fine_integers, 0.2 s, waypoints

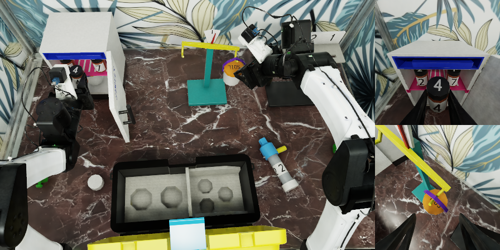R 516 -176 185, 53 48 -69, 69 -72 3, 77. L 484 301 182, 100 1 -7, 1 -100 1, 36. Camera -3 -2 843, 45 0 -89, -1 -100 0
51588,-17595,18467,-24677,-10161,-10681,7742,48393,30070,18214,22996,210,21340,3599

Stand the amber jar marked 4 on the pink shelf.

51694,-17202,17901,-24651,-10208,-10500,7766,48895,30051,18029,23042,268,21303,2576
